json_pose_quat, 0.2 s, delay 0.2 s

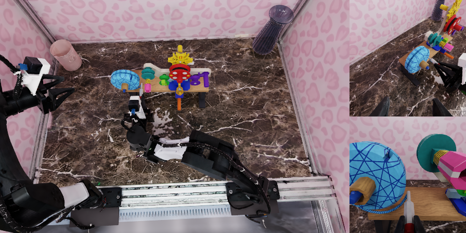R 350 112 159, 100 -4 0, -4 -100 4, 12. L 321 312 328, 59 -67 -46, -75 -66 1, 50. Camera 5 -2 879, 34 -1 -94, -4 -100 0
{"right": {"position": [0.350, 0.112, 0.159], "rotation": [0.028, 0.707, -0.003, 0.706], "gripper": 0.012}, "left": {"position": [0.321, 0.312, 0.328], "rotation": [0.217, 0.780, -0.348, 0.472], "gripper": 0.050}}

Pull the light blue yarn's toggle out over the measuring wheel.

{"right": {"position": [0.350, 0.109, 0.177], "rotation": [0.018, 0.704, -0.019, 0.710], "gripper": 0.000}}
